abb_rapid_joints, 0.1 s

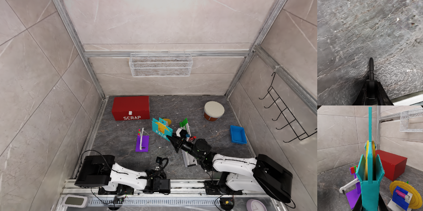R joints 53 72 20 52 -2 2, 226 2 222, 57 82 0, 82 -57 -3, 17. L joints -92 85 32 -29 -32 -73, 75 75 16, 51 -15 -85, -28 -96 0, 15. Camera -116 60 901, 64 0 -77, 0 -100 0
T_ROB_R: MoveAbsJ [53.2,72.0,20.0,52.5,-2.0,1.7], vmax, fine, tool0;
T_ROB_R: g_MoveTo 16.8;
T_ROB_L: MoveAbsJ [-91.8,84.6,32.3,-29.0,-31.6,-73.0], vmax, fine, tool0;
T_ROB_L: g_MoveTo 15.1;

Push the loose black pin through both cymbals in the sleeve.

T_ROB_R: g_MoveTo 0.0;
T_ROB_L: MoveAbsJ [-92.1,81.8,34.4,-36.5,-31.5,-73.4], vmax, fine, tool0;
T_ROB_L: g_MoveTo 0.0;
